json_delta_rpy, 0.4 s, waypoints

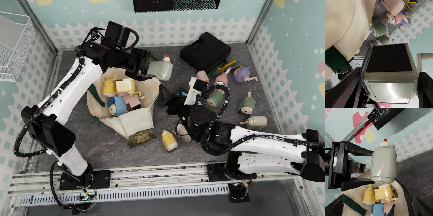R 236 -57 295, 93 37 -3, 28 -75 -60, 85. L 341 9 288, 26 -70 -66, 69 -34 63, 61. Camera -158 1 873, 49 -3 -87, -6 -100 0

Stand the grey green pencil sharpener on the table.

{"right": {"position": {"x": 0.9, "y": -0.8, "z": 2.9}, "rotation": {"roll": 1.0, "pitch": -0.3, "yaw": -0.3}}, "left": {"position": {"x": -1.9, "y": -2.2, "z": 13.3}, "rotation": {"roll": -1.5, "pitch": -1.5, "yaw": 0.0}, "grip": 0.21}}
